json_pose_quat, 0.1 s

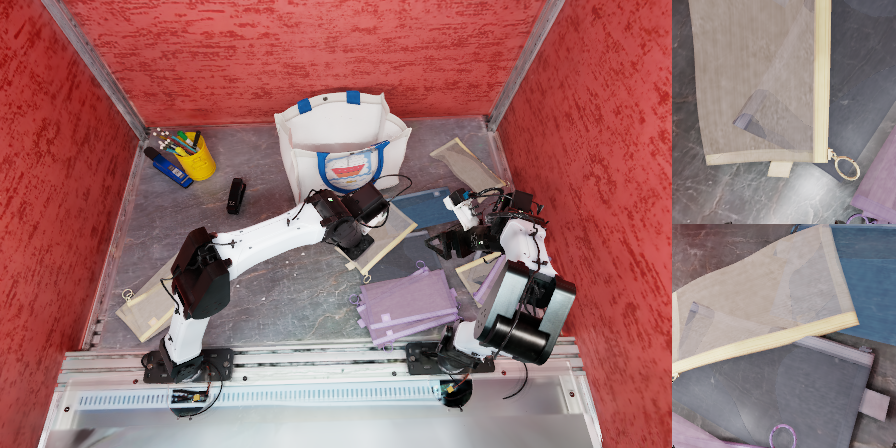R 271 -308 114, 38 58 -72, 49 -79 -37, 91. L 254 -94 124, 18 -22 -96, -76 -65 1, 45. Camera -115 -40 934, 47 -1 -88, -3 -100 -1
{"right": {"position": [0.271, -0.308, 0.114], "rotation": [0.260, -0.907, -0.195, -0.267], "gripper": 0.091}, "left": {"position": [0.254, -0.094, 0.124], "rotation": [0.064, 0.898, -0.415, 0.131], "gripper": 0.045}}

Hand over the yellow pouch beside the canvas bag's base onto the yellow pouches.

{"right": {"position": [0.347, -0.280, 0.122], "rotation": [0.163, -0.912, -0.277, -0.255], "gripper": 0.092}, "left": {"gripper": 0.046}}
